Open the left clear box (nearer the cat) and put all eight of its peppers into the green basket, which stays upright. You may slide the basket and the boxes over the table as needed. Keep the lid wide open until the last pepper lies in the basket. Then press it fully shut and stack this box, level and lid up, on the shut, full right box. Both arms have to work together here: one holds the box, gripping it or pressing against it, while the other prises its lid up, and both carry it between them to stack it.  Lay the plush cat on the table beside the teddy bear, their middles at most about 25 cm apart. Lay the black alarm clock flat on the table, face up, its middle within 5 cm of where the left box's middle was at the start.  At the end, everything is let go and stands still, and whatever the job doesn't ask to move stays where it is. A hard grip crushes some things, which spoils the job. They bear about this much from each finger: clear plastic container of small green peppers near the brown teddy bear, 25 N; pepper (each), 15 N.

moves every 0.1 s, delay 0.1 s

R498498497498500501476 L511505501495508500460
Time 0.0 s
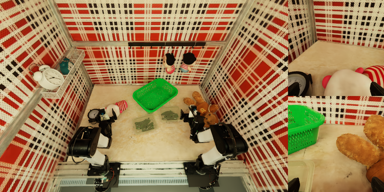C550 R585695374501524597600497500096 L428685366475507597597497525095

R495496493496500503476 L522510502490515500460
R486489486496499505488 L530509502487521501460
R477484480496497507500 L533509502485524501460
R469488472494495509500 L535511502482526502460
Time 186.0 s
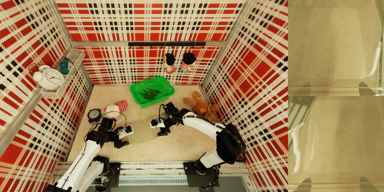C550 R515688326430569481475501597066 L475688314570569518525499403066

hold
R502499501 L501500503
R503499502501499500500 L503500506500499500500
R509498506 L508499511
R515498509 L513499515500500500500
R522498513500500500500 L520497522500501500500
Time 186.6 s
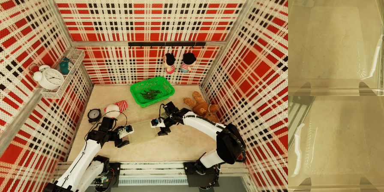C550 R516688327430569482475500597066 L476687315570569518525499403066

R527499516499501501500 L525496527501502500500
R532499519498502501500 L530496531501503499500
R535500521497502501500 L533496534501504499500
R537502521496502500500 L534497536501504499500
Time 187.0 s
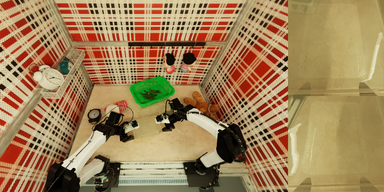C550 R524686334429570487479496598066 L484687323570570513521498402066

R537505520495502500500 L535496536502504499500
R538507517494502500500 L535497535502505499500
R538507517494503500500 L535499534501505500500
R537507516493503501500 L535501534501505500500
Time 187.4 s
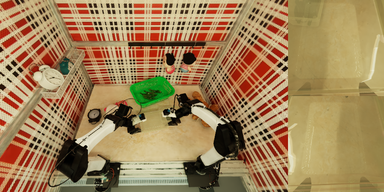C550 R536685344429570493484494599066 L496686335571570510516498401066

R537507516493503501500 L535502533500505500500
R537508516493503501500 L535504532500505500500
R536509515492503501500 L535505531500505500500
R536509514492503502500 L535507530499506501500
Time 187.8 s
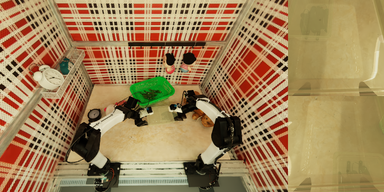C550 R548685354429570498490493599066 L507686346572569507511499401066

R536510514491503502500 L535508530499506501500
R535511513491503502500 L535510529498506501500
R534512512491503502500 L534513525497507502500
R532513509490503502500 L531514521497507502500
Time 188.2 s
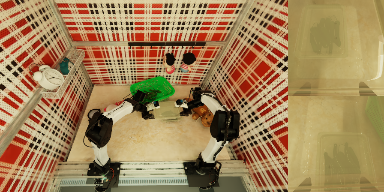C550 R560686364429570503496492600066 L519686359573569505506501400066

R529513507490503503500 L528515518496506502500
R523513502490503503500 L523515512496506502500
R519513499490502503500 L519515509495505502500
R513512495490502503500 L513514503495504501500
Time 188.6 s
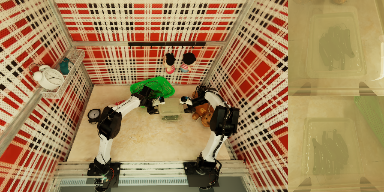C550 R569687372429570506501492600066 L529687369572569503502502400066

R509511494490501503500 L509513499495504501500
R504515490490501503500 L505517494495504501500
R503519489490501503500 L504521492496503501500
R502522487490500503500 L503525491496503501500
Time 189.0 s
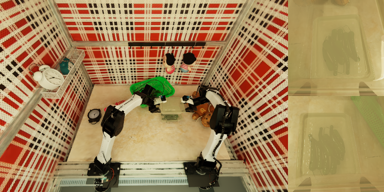C550 R572688374429570507501492600066 L531688372572569502501502400066

R502527487490501503500 L502528491496503501500
R502528486489501502500 L501530491495503502500
R502528486489501502500 L501530491495502502500
R504524487490500502500 L500528491495503502500
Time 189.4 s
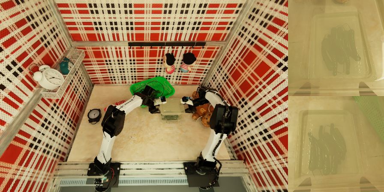C550 R572691373429570506501492600066 L531691372572569502501502400066

R505522486491500501500 L498526490495503502500
R511518485490500502500 L491523490495503502500
R517515484489501502500 L483520489494502502500
R520503483488501502500 L479508489494502503500
